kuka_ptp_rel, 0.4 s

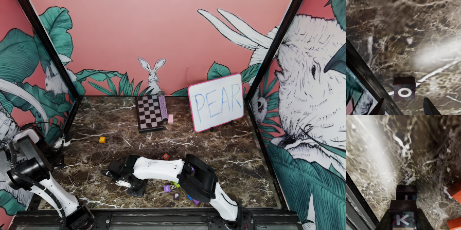R joints 73 125 99 -65 1 -5, 124 90 47, -1 -2 -100, 98 -22 0, 28. L joints 40 107 70 -53 0 61, 255 514 42, -1 -1 -100, -38 -92 1, 47. Camera -136 -36 910, 63 -2 -78, -1 -100 2

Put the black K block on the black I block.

R: PTP_REL {A1 0.06, A2 0.57, A3 -1.23, A4 1.77, A5 -0.01, A6 0.05}
R: GRIP(18.0)
L: PTP_REL {A1 0.02, A2 0.98, A3 -1.07, A4 2.11, A5 -0.02, A6 0.04}
L: GRIP(45.8)
